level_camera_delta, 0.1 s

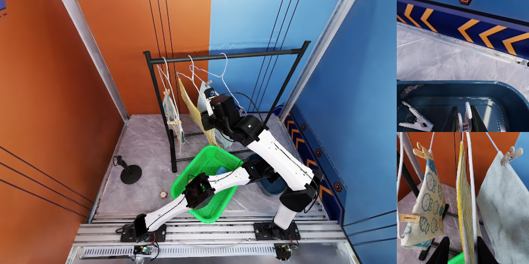R 31 475 500, -38 44 81, 90 -3 43, 31. L 411 785 395, 78 54 31, 38 -2 -92, 16. Camera 877, 0 77 64, 100 0 0

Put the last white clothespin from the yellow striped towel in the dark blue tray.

R516481471499490503501 L504528502503501498484
